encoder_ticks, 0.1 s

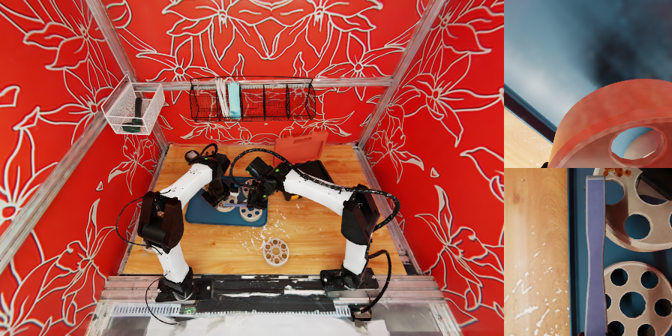R joints 48 107 91 -52 -16 -31, 263 49 143, 4 47 -88, 99 -14 -3, 12. L joints -23 103 83 -70 0 -64, 305 178 97, 0 -1 -100, 67 -74 0, 42. Camera -143 45 865, 64 -2 -77, -5 -100 -2
2590,3261,3089,1456,1861,1697,12,1789,3225,2988,1256,2047,1315,42

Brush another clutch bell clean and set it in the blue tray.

2592,3303,3129,1478,1869,1708,0,1788,3223,2990,1254,2043,1204,20
